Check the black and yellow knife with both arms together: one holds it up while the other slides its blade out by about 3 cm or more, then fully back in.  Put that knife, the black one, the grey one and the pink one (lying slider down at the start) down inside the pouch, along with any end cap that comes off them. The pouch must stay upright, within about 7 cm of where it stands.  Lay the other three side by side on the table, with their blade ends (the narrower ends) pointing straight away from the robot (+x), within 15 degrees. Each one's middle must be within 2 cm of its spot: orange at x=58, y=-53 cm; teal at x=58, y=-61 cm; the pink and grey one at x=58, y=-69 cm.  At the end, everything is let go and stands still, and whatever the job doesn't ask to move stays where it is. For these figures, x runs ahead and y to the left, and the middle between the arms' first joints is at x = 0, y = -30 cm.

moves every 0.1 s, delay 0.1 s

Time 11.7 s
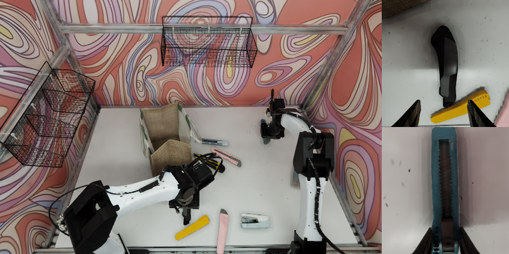C551 R594719412502596529600500493034 L493704326502599517600499494058

R499500500500500500523 L502514503
R500500500500500500523 L505528505
R499485499500500500520 L506534506
R499472497 L508530508
R499462497 L511520509503500497500
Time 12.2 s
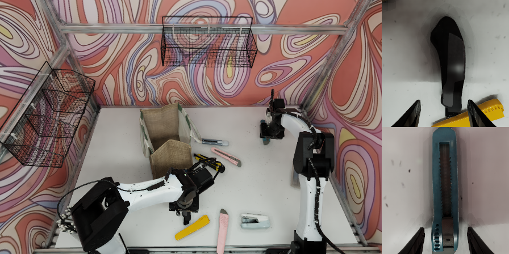C551 R594719411502596528600500493055 L492713325498599514600503494058

R500463499 L510511509503501496500
R500461497 L508509507503501497500
R500462494 L506508506502501498500
R499459494 L504508505
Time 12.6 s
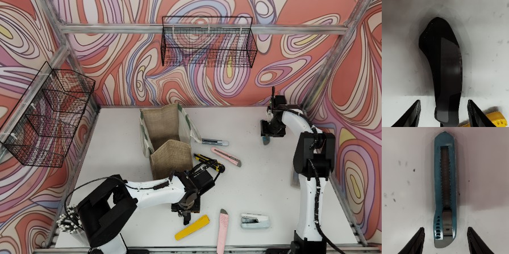C551 R594715411502597525600500493055 L494717326500599515600501494058

R499456497504500500500 L503508504
R499456498504500500500 L502507504
R500459499504500500500 L503506504
R499462498504500500500 L503505504
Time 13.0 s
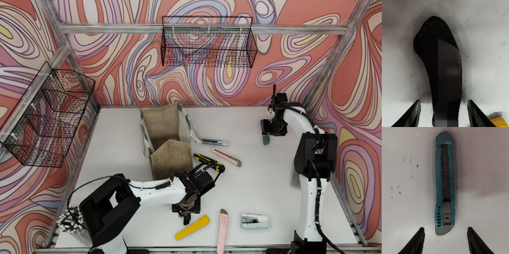C551 R594710410502597526600500493055 L494719327501599516600500494058

R499464497504500500500 L502505504
R499464497504500500500 L501505503
R500465498504500500500 L501505503
R500467499504500500500 L501504503
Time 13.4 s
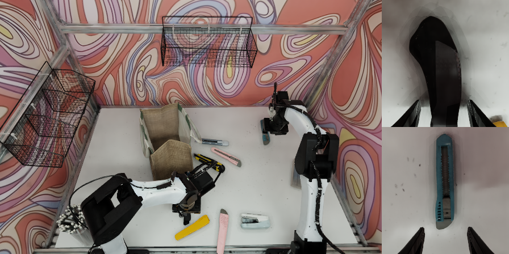C551 R594708409502597525600500493055 L495719327501599516600500494058

R500470500504500500500 L502502503
R499471500504500500500 L501502503
R499472501505500500500 L501501503
R499472501505500500500 L501501503
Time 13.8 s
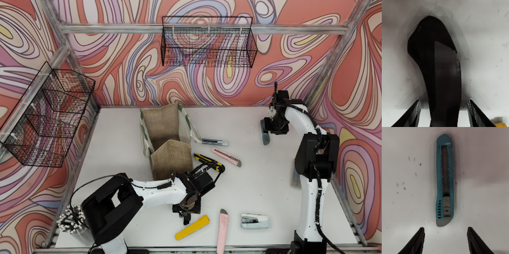C551 R594706409502597525600500493055 L495720327501599516600500493058

R500475502505500500500 L500501502
R500482501503500500500
R500494501
R500503499
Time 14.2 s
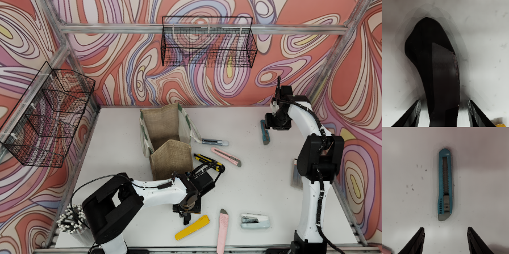C551 R594698410502595530600501493055 L495720327501599516600500493058

R500507498
R500507499
R500506500
R500506500
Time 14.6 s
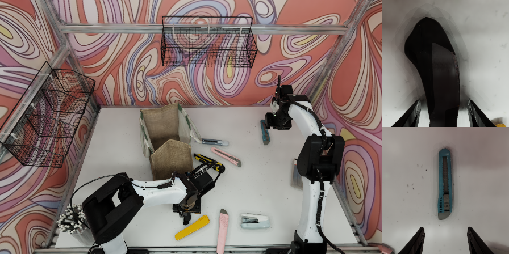C551 R594698409502596529600500493055 L495720327502599516600499493058

R500506500
R500506500
R500506500
R500506500
R500506500
R500506500
R500505500
R500504500
R500502500
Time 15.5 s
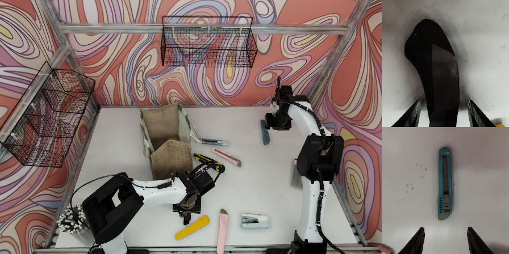C551 R594699409502596529600500493055 L495720327502599516600499493058

hold
hold
hold
L500500500500499500460
L500500500500499500460
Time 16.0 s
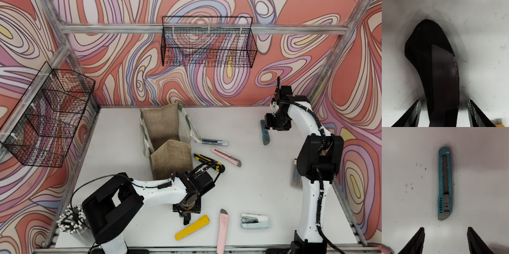C551 R594699409502596528600500493055 L495720328502599517600499493040

L499500499500500500460
L499500499500500500468
L499500499500500500468
L499500499499500500468
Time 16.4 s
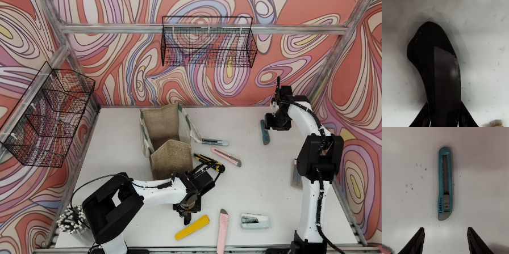C551 R594700409502596529600500493055 L495720328502599517600499493032

R492501495500495500500 L499485499
R484502491500490500500 L499470499
R477500488501486500500 L500456500
R478489494503487500500 L504455503
R475478497507486501500 L504450505503502496490
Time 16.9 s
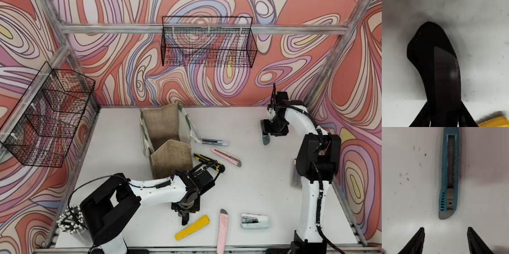C551 R590708404500598521600500501055 L494714327499599515600502493032

R475472498508485501500 L500449504503504496490
R473474493507483501500 L497444503503506496490
R477476496507485501500 L499452504504506496490
R476479495506485502500 L499451504504507496490
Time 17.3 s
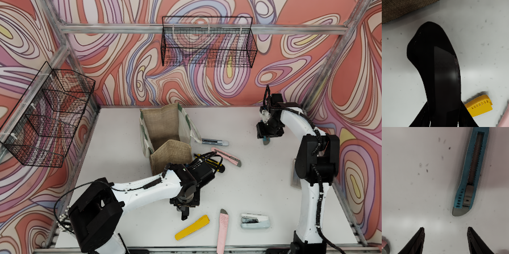C551 R584706403497597523599500514055 L493702328502598517600499491032

R476480494506484502500 L497451503503508496490
R473480492505482502500 L496445505504509496490
R476479494505485502500 L498452504504507495490
R475478494506485502500 L498451503504508495490
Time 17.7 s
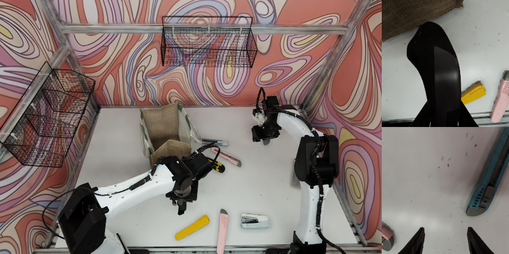C551 R578707400493597522596500528055 L491690330504598519599499486032

R474480492506484502500 L496451503503509495490
R472481489505483502500 L495444506504510494490
R476479493505486502500 L497452504504508494490
R475479494505485503500 L496452505504509494490
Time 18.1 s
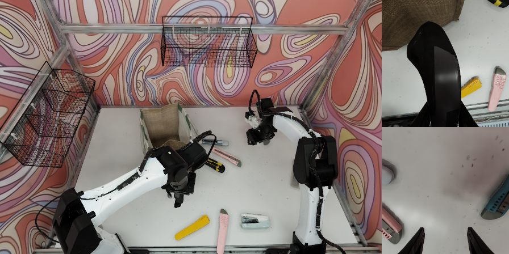C551 R571708397490597521591501541055 L489679332507597522598498481032

R475480492505484503500 L495453506503510494490
R472482489505482503500 L494448512504511494490
R476481491505485503500 L497457509504510494490
R475480492505485503500 L497461511504511495490
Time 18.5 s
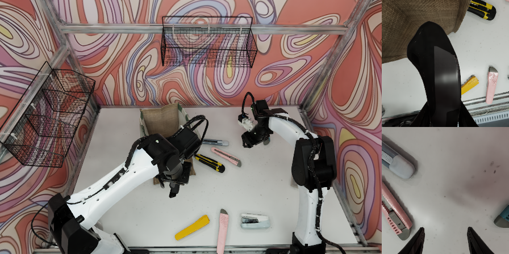C551 R565708394486597519585502553055 L486667337510596525597496476032

R475480492505484503500 L495464514503511496490
R472481489505483503500 L494458522505511495490
R476481490504486503500 L498465517504510495490
R475481490504485503500 L498470519504511495490
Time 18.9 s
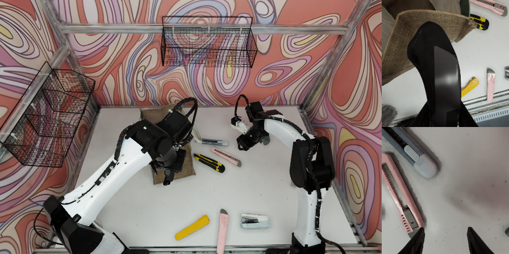C551 R558709391483597518577502564055 L483658344512595528596496471032

R474481490504484503500 L496473523504512495490
R472482488504482503500 L494470532506512495490
R476483489503485503500 L498474524506511495490
R476483488503485503500 L500478525506511495490
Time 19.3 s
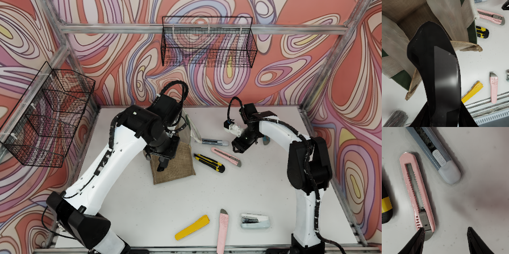C551 R551709389480597516567502574055 L478653353514594530594497466032

R476484487503485503500 L500483529504511496490
R472485485502483503500 L497483539505509496490
R477485487502485503500 L499485531505508496490
R484484491502490503500 L500489529504508496490
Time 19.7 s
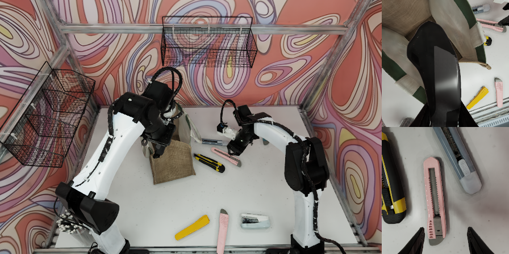C551 R545709386478597514556501583055 L475652363514594530593498463032

R493484495502494503500 L500490530504508495490
R496484497502497503500 L499490538505507495490
R496484496501497503500 L500493532505507495490
R496484496501498503500 L503493526505507496490
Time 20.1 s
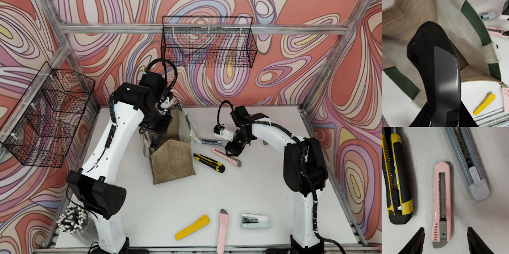C551 R544709386477596513553501585055 L472653374514594530592498461032

R497485497501498503500 L505490522505507495490
R498486498 L505487523506506495490
R498491499 L504488521506505495490
R499497500 L504491515505505495490
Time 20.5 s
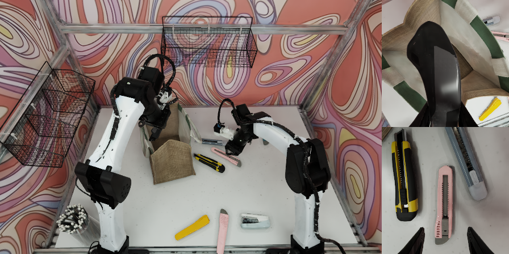C551 R543705385474595514552501586055 L470654380515594531591499459032

L506490512504505495490
L507489512505505495490
R499501502 L507488513505505495490
R500501502 L506490511505504495490
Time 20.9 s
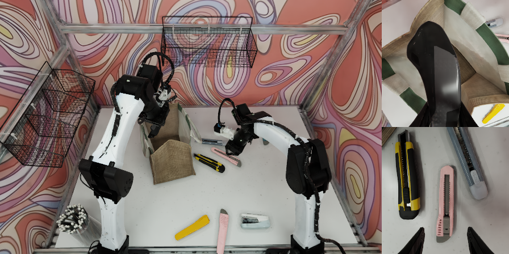C551 R543704385474596514552502586055 L470655383515594530590499457032

R500502502 L506489512505504495490
R500502502 L507489509505504495490
R500502501 L508488508505504495490
R500503501 L509488505504504495490
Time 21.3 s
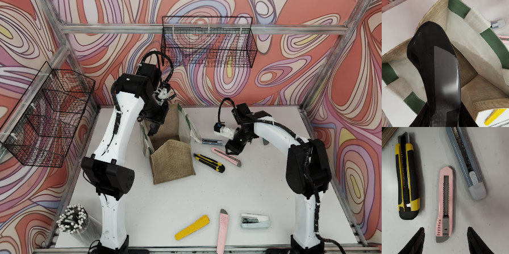C551 R543704385474595514552502586055 L469655385515594530590500457032

R501503500 L509487504504504494490
R501503500 L509488504505504494490
R501503500 L508489503504504495490
R501503500 L507489503504503496490
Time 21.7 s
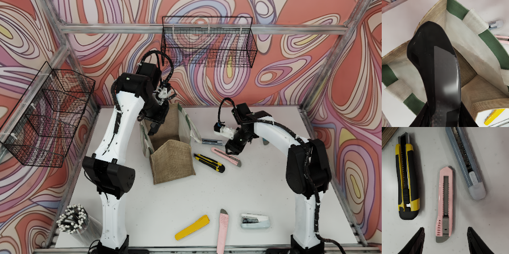C551 R543704385474595514552502586055 L470655385517594530590498456032

R501503500 L505489503504502497490
R500503500 L504493502503501498490
R500503500 L502498501
R500503500
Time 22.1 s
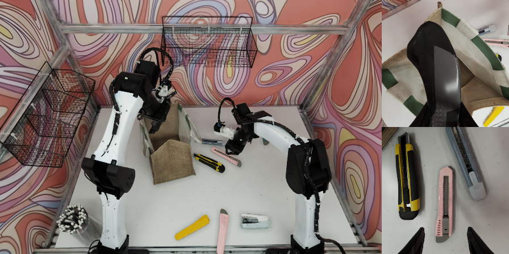C551 R543704385474595514552502586055 L471652386520592533589497454032

R501503500
R501502499
hold
hold
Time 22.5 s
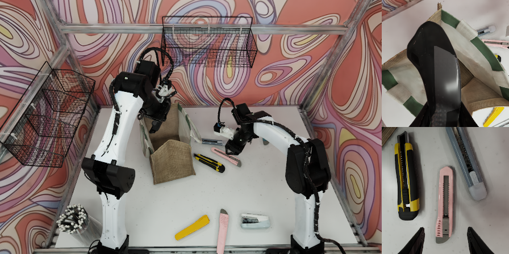C551 R543705385474596514552502586055 L471652386520592533589497454032

hold
hold
L503515501498497501490
L506529502496493502490
L508537504495491503490
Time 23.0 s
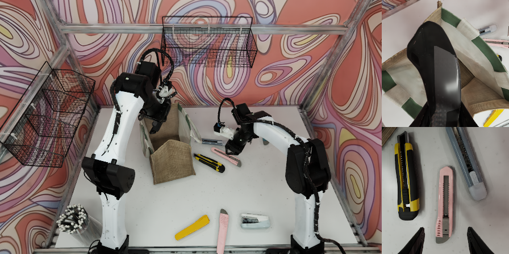C551 R543705385474596514552502586055 L471658386519594529589496455032

L510534507498489503490
L511529509500488503490
L509530509500487503490
L507531509499486503490
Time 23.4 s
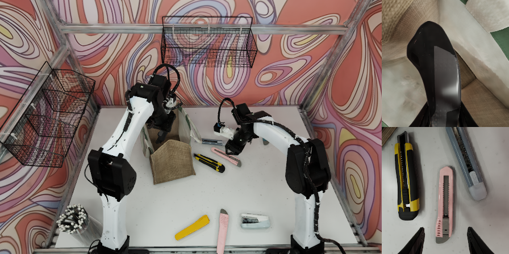C551 R543705385474596514552502586055 L475671386513596523593496463032

L506536508498486504490
L506541507496487505490
L505548505494489503490
L504552502492491500490
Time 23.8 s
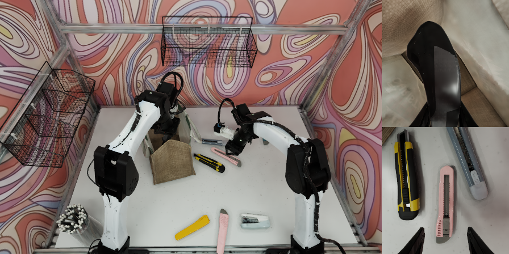C551 R543705385474596513552502586055 L477681388509597522596497473032

L502552499492492498490
L502549498492493497490
L503549497492494495490
L503547496492494494490
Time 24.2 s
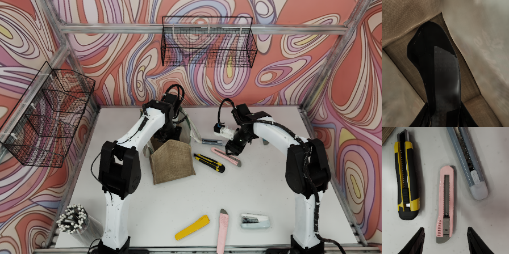C551 R543705385474596513552502586055 L478696386510598514597494478032

L501536497494495496490
L500531498494495496490
L500526499495495496490
L499527497494496497490
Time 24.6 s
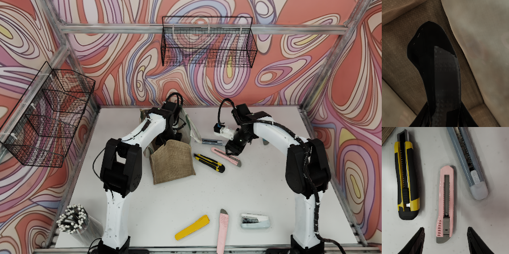C551 R543705385474596513552502586055 L479705385514598511598488481032

L498528495493496498490
L498523495494497498490
L498520495494497499490
L498518495495497499490
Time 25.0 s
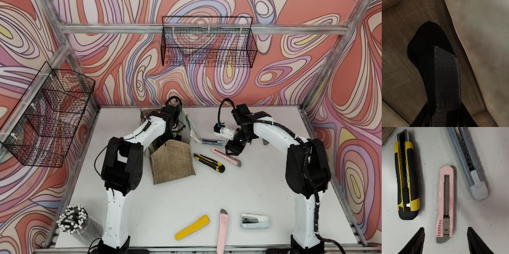C551 R543705385474596513552502586055 L479710385516598508597486483032

L498518495495497499490
L497519493494497499490
L496520493494497499490
L496518494494497500490
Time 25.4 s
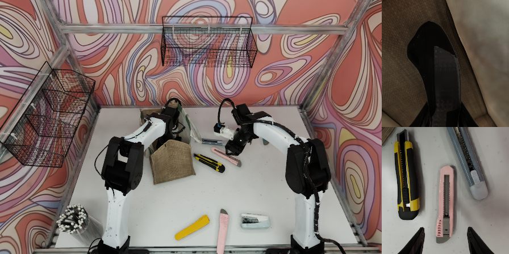C551 R543705385474596513552502586055 L479712385517598508597484484032

L496516494494497500490
L497513494495497501490
L497510494495497501490
L497509494495498501490
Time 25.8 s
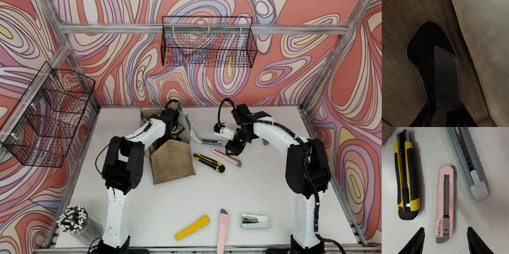C551 R543705385474596513552502586055 L479714385518598507597483485032

L497509494495498501490
L497509494495498501490
L497508494496498501490
L497505495497499500490
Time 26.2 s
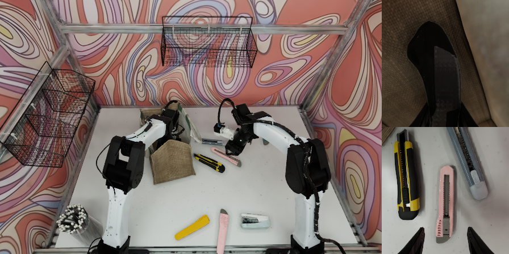C551 R543705385474596513552502586055 L479716384517598505598484486032

L498501497
L498501497
L499501498
L500501498
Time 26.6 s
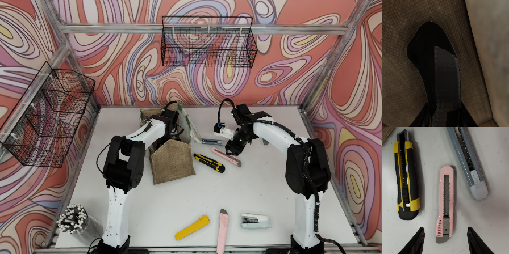C551 R543705385474596513552502586055 L478716383517598504598483487032

hold
hold
hold
hold
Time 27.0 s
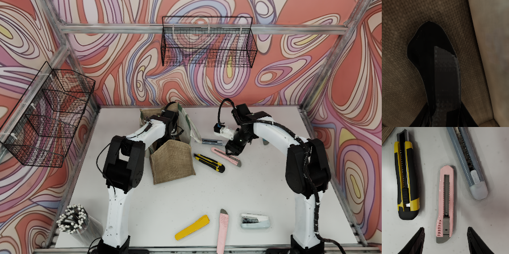C551 R543705385474596513552502586055 L478717383517598503598483487032

hold
R498505501 L501499501500500500515
R497511502 L500499501500500500515
R497514502 L500484503503501502514
R496516503 L500469506505502504500
R496517504 L500455509508503506500
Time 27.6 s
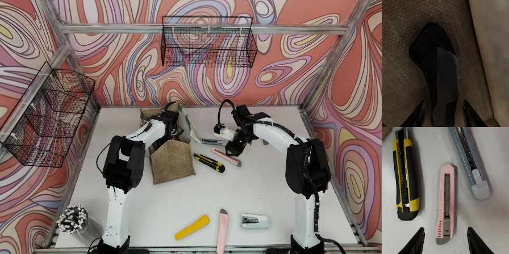C551 R543707385474596513552502586055 L478716382517599502598484487046

R496515504 L500457511509503505500
R495517503 L499452509510504506500
R495520503 L499447507510505506500
R495523502 L499440509511505507500
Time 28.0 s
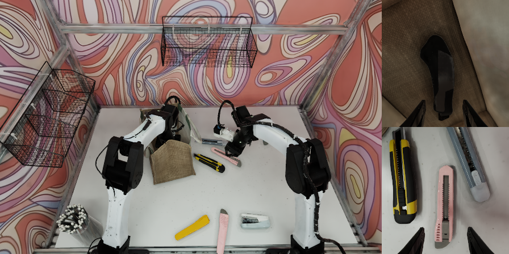C551 R543708385474595515552501586055 L478707385513599507598488485046

R495521502 L499449508511504506500
R495520501 L497447505511505506500
R495519501 L495447503510505507500
R495520501 L495440505511506507500
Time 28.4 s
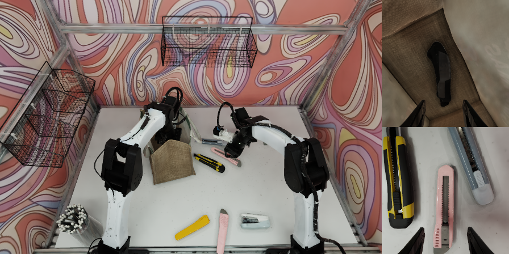C551 R542711386474595515552501586055 L478696387510599513598493481046

R495519501 L496449504510505506500
R495519501 L494450499510507503500
R495518501 L492449495510509502500
R496519501 L491441497512510500500
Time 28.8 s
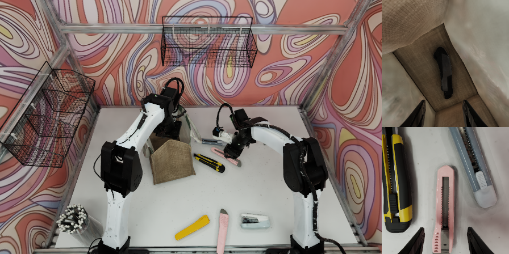C551 R542713386474595515552501586055 L477685388508598518597496476046

R496518500 L494447500512508499500
R496519500 L492445499512508498500
R496519500 L490445498511509498500
R496519500 L490444497511510497500
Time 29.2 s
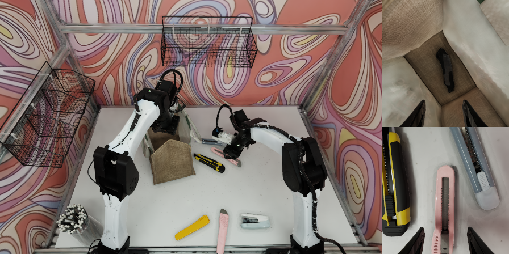C551 R542714386474595515552501586055 L476673388511596525595497468046

R496518499 L492450497511509497500
R496517499 L493455494510508498500
R496516500 L495459494509507498500
R496516500 L496460497509507498500
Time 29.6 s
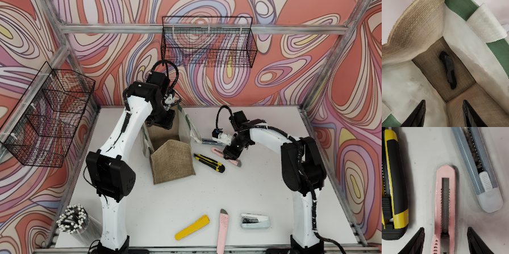C551 R542716386474595515552501586055 L474664388515594530592497462046

R497517500 L495462497509506498500
R497516499 L496467497508505498500
R497516499 L496473496506505498500
R497515499 L497473497506504498500
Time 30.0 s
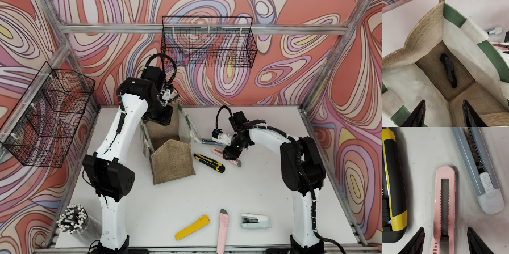C551 R542716386474595515552501586055 L473658388518593533591497458046

R497515499 L497473498507504498500
R497515499 L498476498506504499500
R497516499 L498480498505503499500
R497514499 L498482499505503499500
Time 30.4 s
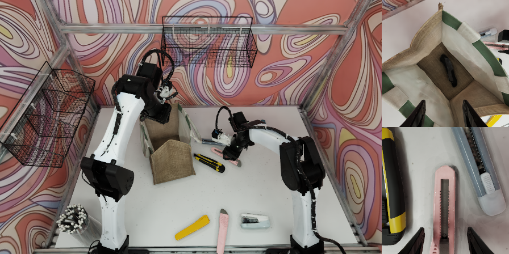C551 R541718386474595514552501586055 L472653387520591535590497456046

R498508499 L499487501504502499500
R499502500 L499491501503502500500
L500491502504501500500
L500492502504501500500
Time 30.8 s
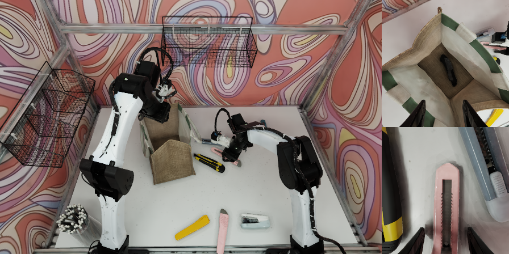C551 R541720386474596513552502586055 L472651386521591535589497455046

L500493503503501500500
L500493503503501500500
L500493503503501499500
L500498502
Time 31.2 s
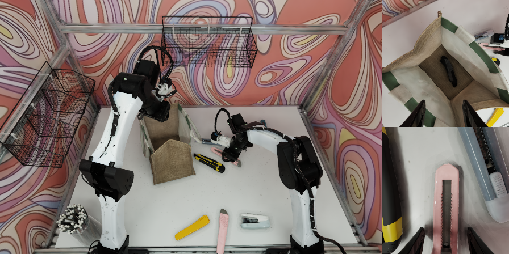C551 R541720386474596514552502586055 L472649387522590537589498454046

hold
hold
hold
hold
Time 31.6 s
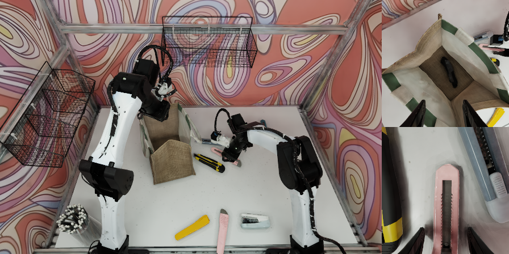C551 R541720386474596514552502586055 L472649387522590538589498454046

hold
hold
hold
hold
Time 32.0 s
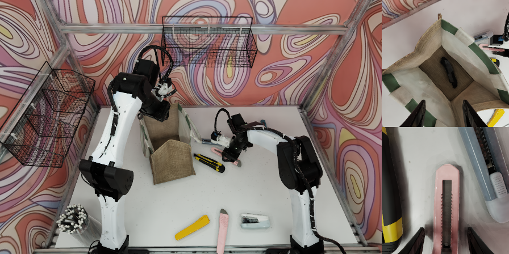C551 R541720386474596514552502586055 L472650387522590537589497454046

hold
R500500500500501500460
R500500500500501500460
R500500500500501500463
R500500500500500500470
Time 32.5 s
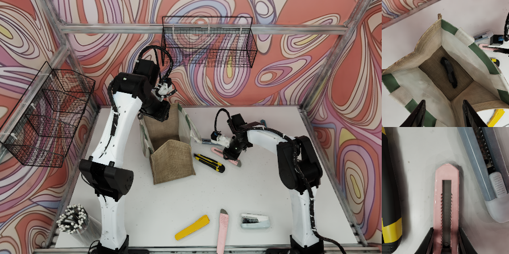C551 R541720386474596514552502585030 L472650387522590537589497454046

R500500500500500500470
R500500500500500500470
R500486500 L507499486499498501508
R500472500 L515499473498497502508
R501458501 L521497463497495502500
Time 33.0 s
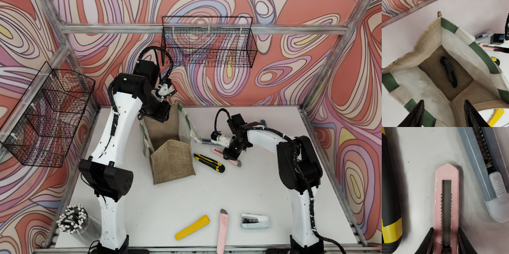C551 R541720386475596513552502585030 L472652385521592534589497455053

R500456503 L520491470500496502500
R508457508503503501490 L518491471500494502500
R517459510503507501490 L516498470499492503500
R525458514503510501490 L517502464497491504500
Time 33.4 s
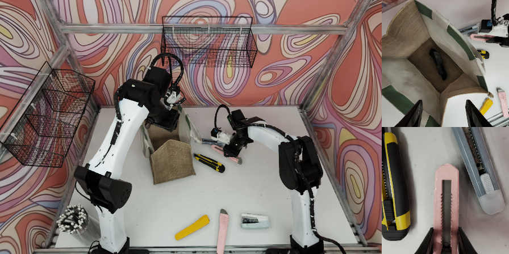C551 R541714386475596511553504585030 L479650374520592533590496456053

R523460515504509501490 L515500471498493503500
R527463518505511501490 L514501472499492503500
R530468518505513501490 L513506470498491503500
R535471520505515501490 L515511464496491504500
